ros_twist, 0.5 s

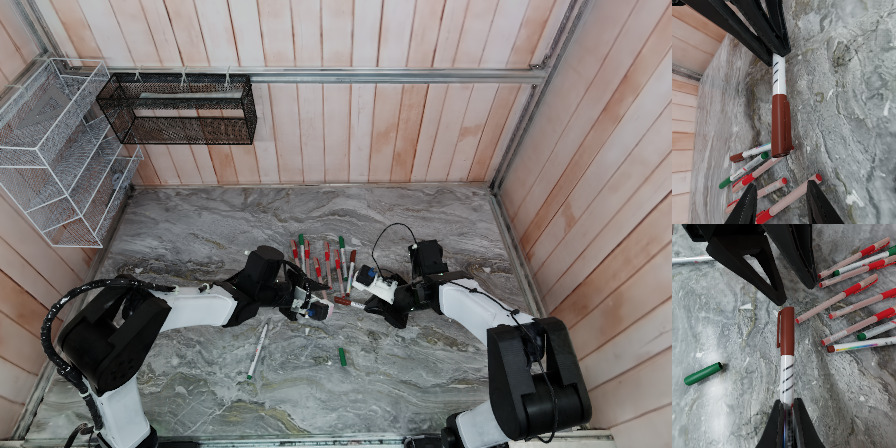R 286 -148 82, 20 67 -72, 95 -31 -2, 9. L 323 -39 73, 27 -80 -54, -69 23 -69, 35. Camera -129 -61 878, 64 -1 -77, -2 -100 0

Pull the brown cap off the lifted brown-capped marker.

right_twist: {linear: {x: 0.001, y: 0.002, z: 0.001}, angular: {x: 0.01, y: -0.01, z: 0.01}}
right_gripper: {position: 0.000}
left_twist: {linear: {x: -0.004, y: -0.015, z: -0.002}, angular: {x: 0.00, y: 0.00, z: -0.01}}
left_gripper: {position: 0.036}
